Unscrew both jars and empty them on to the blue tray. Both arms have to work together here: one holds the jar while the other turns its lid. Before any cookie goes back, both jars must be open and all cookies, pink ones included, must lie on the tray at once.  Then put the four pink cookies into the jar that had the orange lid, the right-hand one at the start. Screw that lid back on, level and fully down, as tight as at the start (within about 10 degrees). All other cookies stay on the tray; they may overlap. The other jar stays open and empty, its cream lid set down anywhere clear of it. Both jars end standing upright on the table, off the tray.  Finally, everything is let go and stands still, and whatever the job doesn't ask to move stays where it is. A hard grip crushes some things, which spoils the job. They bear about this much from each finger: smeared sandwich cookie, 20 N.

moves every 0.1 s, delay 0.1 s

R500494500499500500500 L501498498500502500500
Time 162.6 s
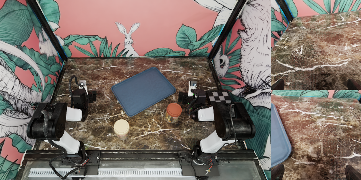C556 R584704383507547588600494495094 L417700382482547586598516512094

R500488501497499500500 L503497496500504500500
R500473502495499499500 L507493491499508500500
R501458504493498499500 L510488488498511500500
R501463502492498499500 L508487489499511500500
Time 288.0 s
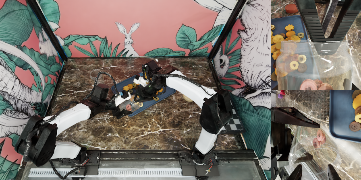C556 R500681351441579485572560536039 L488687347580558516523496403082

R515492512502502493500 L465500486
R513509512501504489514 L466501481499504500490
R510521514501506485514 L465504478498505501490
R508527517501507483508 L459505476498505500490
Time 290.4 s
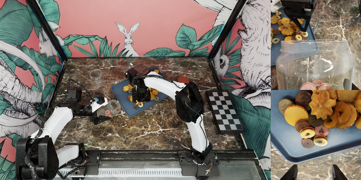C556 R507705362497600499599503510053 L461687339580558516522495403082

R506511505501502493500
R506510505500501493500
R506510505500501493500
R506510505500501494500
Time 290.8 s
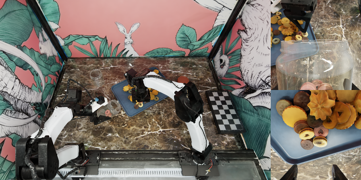C556 R507706362499600499600501509053 L461687339580558516522495403082

R506509503500500495500
R505506501500500496500
R503502501
hold
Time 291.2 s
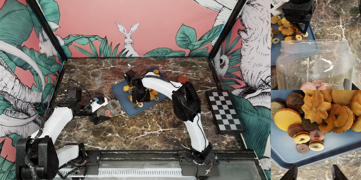C556 R509708363503600499600497508053 L461687339580558516522495403082

hold
hold
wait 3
R499501504
R500502509
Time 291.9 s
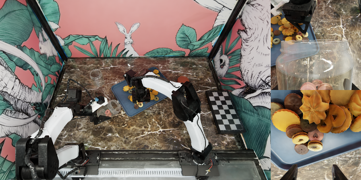C556 R509708363504600499600496508053 L461687339580558516522496403082

R500506514500500500495
R503508516499500500495
R504509516499500500493
R506507514499500500493
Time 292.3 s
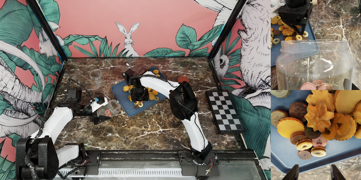C556 R507709366504600499600496508047 L461687339580558516522496403082

R505506511500499500493
R504505508500498501493
R503506507500498501493
R503508509500499501493
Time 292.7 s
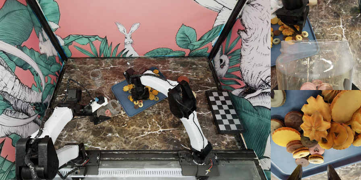C556 R508711368504600499600496508037 L461687339580558516522496403082

R503508509500499501493
R502508508500499501493
R501506507501499501493
R501503506501499502493
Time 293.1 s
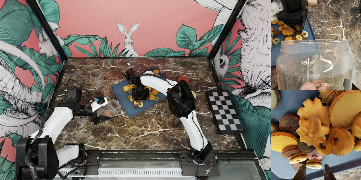C556 R509713369505600498600495508028 L461687339580558516522496403082

R501502505501499502493
R502502505500499501493
R502502504500499501493
R502502503500499501493
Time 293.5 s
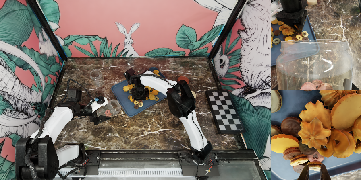C556 R508714370505600499600496508016 L461687339580558516522496403082

R502501503500500501494
R501501502500500501495
hold
R500501498
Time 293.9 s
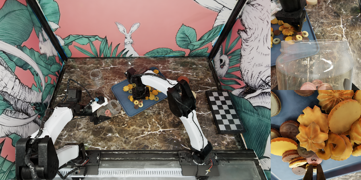C556 R509714371504600500600496508005 L461687339580558516522496403082

R500501498
R501501497
R501500498
hold
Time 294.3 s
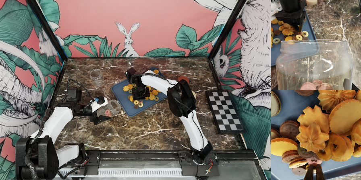C556 R509715371504600499600497509004 L461687339580558516522496403082

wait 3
R499500500
R499502500
R500505500
R499508500
R499509501
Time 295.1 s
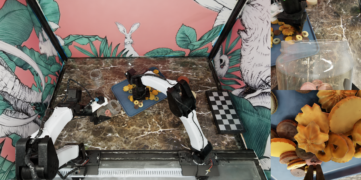C556 R509716371504600499600496509004 L461687339580558516522496403082

R498509502
R498510502
R499510501
R499509501
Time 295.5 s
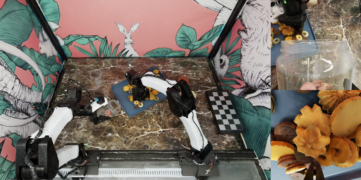C556 R509717371503600500600497509004 L461687339580558516522496403082

R499507500
R499507500
R500507500
R500507500
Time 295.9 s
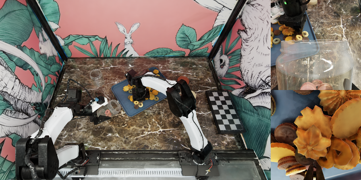C556 R509718371503600500600497509004 L461687339580558516522496403082

R500506499
R500505499
R500505499
R501505500
R501505499
R500505499
R500505499
R501505500
R501504500
R500504499
R500504499
R502505499
R504505499
R508505497
R512505495
R518505493
R522505492
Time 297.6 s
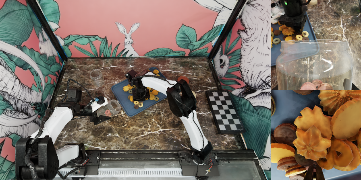C556 R509718371501600501600499508004 L461687339580558516522496403082

R528504491498500497500
R533504491497500495500
R537505492496500493500
R539505493496500492500
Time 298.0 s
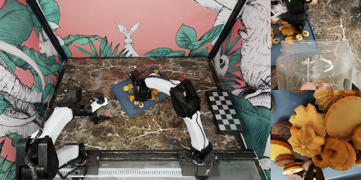C556 R511718371496600502600503509004 L461687339580558516522496403082

R538505493496500492500
R538504493497500491500
R534503493497500491500
R530501493497500491500
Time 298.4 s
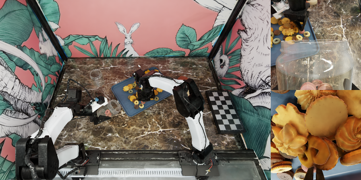C556 R515718371495600501600504509004 L461687339580558516522496403082

R526495492497500491500
R525489492497500491500
R525483492498499491500
R523478492498498492500
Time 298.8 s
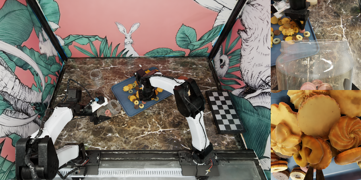C556 R517718371497600500600503509004 L461687339580558516522496403082

R516479495499493494538
R507479499502488497538
R502482502503481500520
R500486504504476501500
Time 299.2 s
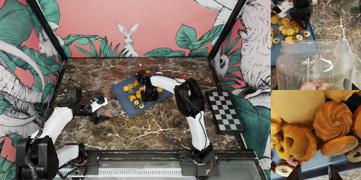C556 R522718369504600496599497515042 L461687339580558516522496403082

R500486504504481501500
R499488504504480501500
R499491504504478501500
R499492503504480501500
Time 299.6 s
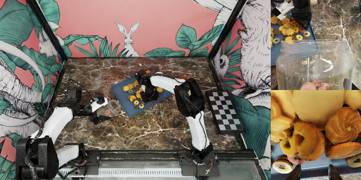C556 R521718369504600497594497533042 L461687339580558516522496403082

R499493503503482501500
R500492502503488500500
R500490502503492500500
R500488503503496501500
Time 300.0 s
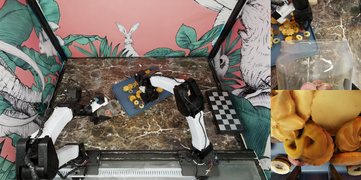C556 R521719370504600498588498547042 L461687339580558516522496403082

R500488502503497501500
R500488502503498501500
R500488502503498501500
R500488502503499501500
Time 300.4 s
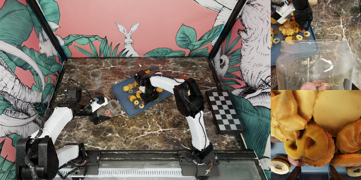C556 R521719370504600498587497549042 L461687339580558516522496403082

R500488501
R499488501
R499489502
R498491502
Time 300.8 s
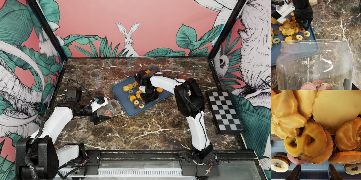C556 R521718370504600499587497549042 L461687339580558516522496403082

R499495501
hold
hold
hold
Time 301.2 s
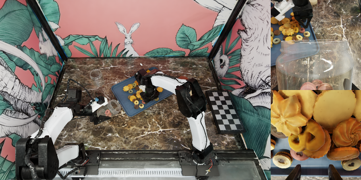C556 R521716371503600501587497549042 L461687339580558516522496403082

R499499500500502500495
R498499499500504500495
R495497500500510500500
R493496500500516500500
R490495501500522500500
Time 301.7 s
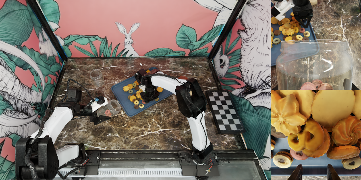C556 R521716371503600500589497546037 L461687339580558516522496403082

R489496501500527500500
R489500501499530500500
R490504500498531499500
R493508499498523499500
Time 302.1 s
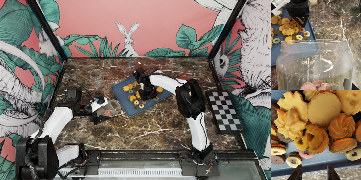C556 R518712371502600502597497524037 L461687339580558516522496403082

R494513499497522498500
R494518499497523498500
R494518499497520498500
R493517500497519498500
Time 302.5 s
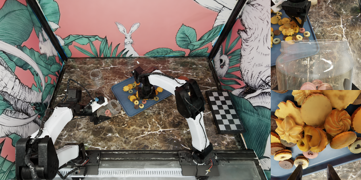C556 R517712370502600501600498504037 L461687339580558516522496403082

R493516501498518499500
R494515502498515499500
R496515501498512498500
R496515501498508498500
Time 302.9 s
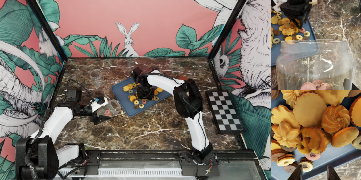C556 R516712370502600500600498490037 L461687339580558516522496403082

R497514500498505498500
R498514500498503498500
R499514500498502498500
R499512500
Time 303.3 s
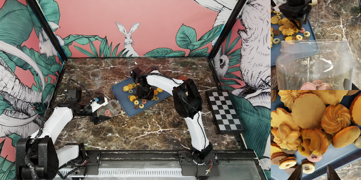C556 R515713370502600500599498485037 L461687339580558516522496403082

R499507500
R499501501
R499499502
R500499502
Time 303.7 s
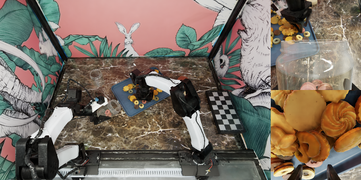C556 R515716369504600498599496484037 L461687339580558516522496403082

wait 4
R500501500
R500503500
R500506500
R501509499
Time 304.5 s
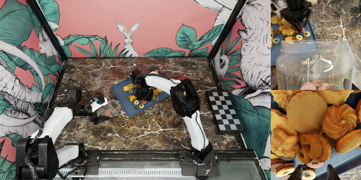C556 R515716370504600499599496484037 L461687339580558516522496403082

R501511499
R502514497
R503517496
R504515495497500498500
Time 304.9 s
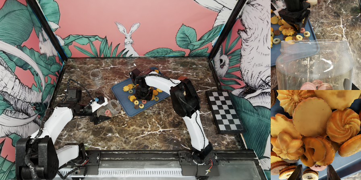C556 R514717371502600501599498484037 L461687339580558516522496403082

R504513495497500498500
R504509495
R504508495
R504507495
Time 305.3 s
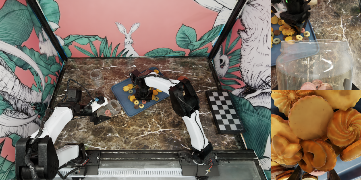C556 R514719371503600500599497484037 L461687339580558516522496403082

R504507495
R504507495
R503505497
R502503498
R501502499
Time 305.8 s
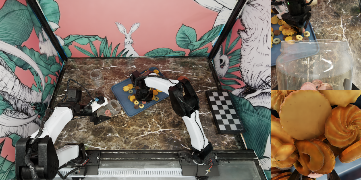C556 R515720370504600499599496484037 L461687339580558516522496403082

R501502499
R501502499
R501502499
R501502499
R501502499
R501502499
R501502499
R501502499
R501502499
R501501499500500500495
R500501499500500500495
R501501498499500500493
R501501499499500500493
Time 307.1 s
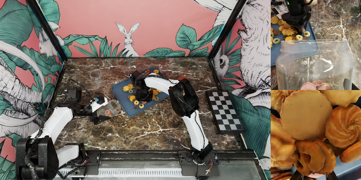C556 R515720370503600499599496484032 L461687339580558516522496403082

R501501499500500500493
R501501498499500500493
R502500498499500500495
R503499497499500500495
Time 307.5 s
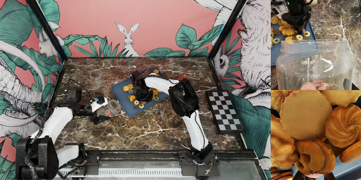C556 R515720370503600499599496484028 L461687339580558516522496403082

R504494495499500500506
R505490494
R506479493
R506468493
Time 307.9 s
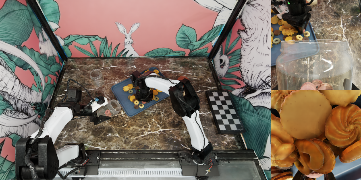C556 R515720370503600499599497484028 L461687339580558516522496403082

R505455494
R502442499
R497438505504499504500
R496440506506499504500
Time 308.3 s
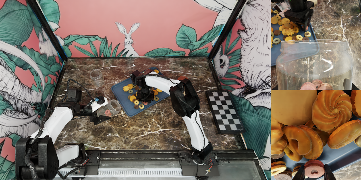C556 R517716367507600493598492484028 L461687339580558516522496403082

R498452504505499504500
R498461503505499504500
R498467504505500504500
R497468505506499505500
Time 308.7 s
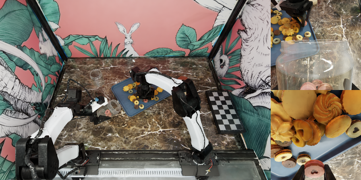C556 R517710367508599493598491484028 L461687339580558516522496403082

R496468506506499505500
R496468507506499505500
R495471507506500505500
R497479506505500504500
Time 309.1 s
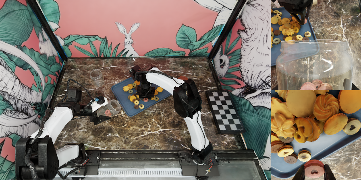C556 R517706367506600495599493484028 L461687339580558516522496403082

R499491502
hold
R500505500
R500505500
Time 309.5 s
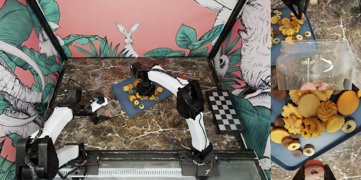C556 R516701368503600499599497484028 L461687339580558516522496403082

R500505501
R500505501
R500505500
R500505500
R500505500
R500504500
R500504500
R497501497499499501500
R493497495499498503500
R484487489498496509500
R475477483498495514500
R466463477498493520500
R457450472499491525500
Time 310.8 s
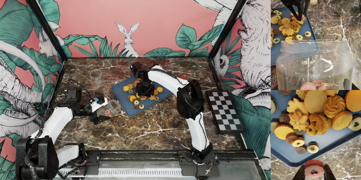C556 R513701367496600496599503486028 L461687339580558516522496403082

R451443466499489528500
R448442464499489530500
R451450465499490528500
R454458467499491526500
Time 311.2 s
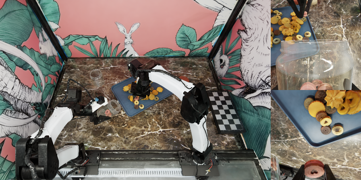C556 R499690358474596492597525494028 L461687339580558516522496403082

R460465470499493523500
R464469475498494521500
R468471480499496519500
R472471483500496517500
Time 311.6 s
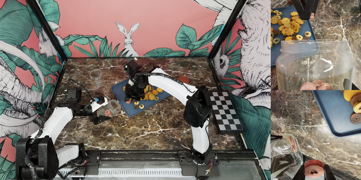C556 R488684351458590487590543500028 L461687339580558516522496403082

R477472485500497515500
R480473486501497513500
R484475488501498511500
R486476489501498510500
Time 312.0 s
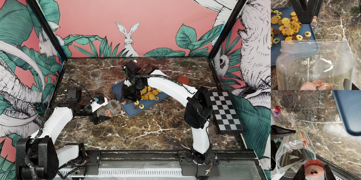C556 R482682349450585485586551502028 L461687339580558516522496403082

R487477490501498509500
R487477490501498509500
R487476490501498510500
R487476491501499509500
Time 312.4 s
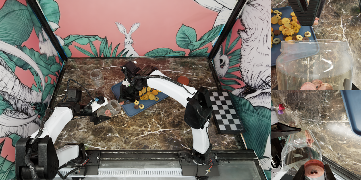C556 R479681347447583484584554502028 L461687339580558516522496403082

R490478492502499508500
R492479492502499507500
R493480493502499506500
R495480493502499506500
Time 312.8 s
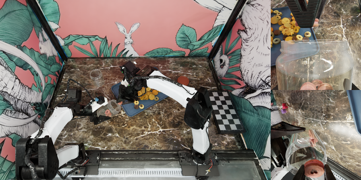C556 R478680347445582483582557503028 L461687339580558516522496403082

R495480493502499506500
R495480493502499506500
R496482494501499505500
R497489496501500503500
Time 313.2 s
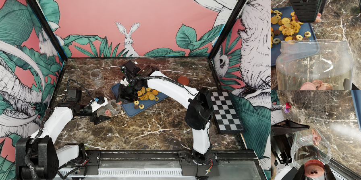C556 R477677346442580484581559504028 L461687339580558516522496403082

R498497499
hold
R500502500
R500502501
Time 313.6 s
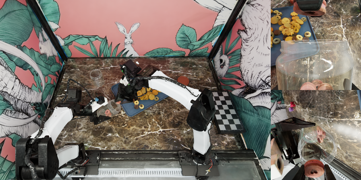C556 R476674345440579484579561504028 L461687339580558516522496403082

R500502500
R501502500
R501502500
R501502500
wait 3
R499503500
R497505500
R492510499
R488514499
R485519498
